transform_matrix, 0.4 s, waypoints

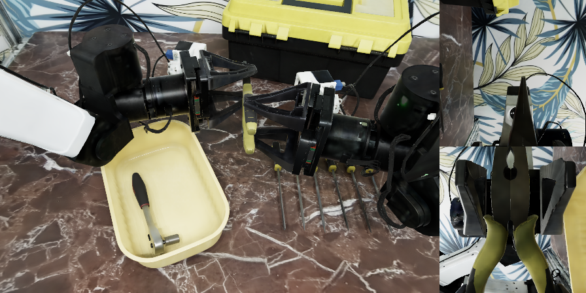R 274 -43 182, 26 96 -1, -2 -1 -100, 58. L 350 -34 178, 25 -97 -2, 3 -1 100, 50. Camera -9 -10 481, 63 3 -78, 3 -100 -1
right matrix: 0.964 -0.022 0.263 0.274 -0.264 -0.006 0.965 -0.043 -0.019 -1.000 -0.011 0.182; gripper: 0.058
left matrix: 0.969 0.027 0.247 0.350 0.248 -0.012 -0.969 -0.034 -0.023 1.000 -0.019 0.178; gripper: 0.050

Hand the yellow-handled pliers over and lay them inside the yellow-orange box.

right matrix: 0.965 -0.022 0.262 0.274 -0.262 -0.006 0.965 -0.043 -0.020 -1.000 -0.012 0.182; gripper: 0.017
left matrix: 0.967 0.021 0.255 0.351 0.255 -0.007 -0.967 -0.037 -0.018 1.000 -0.012 0.179
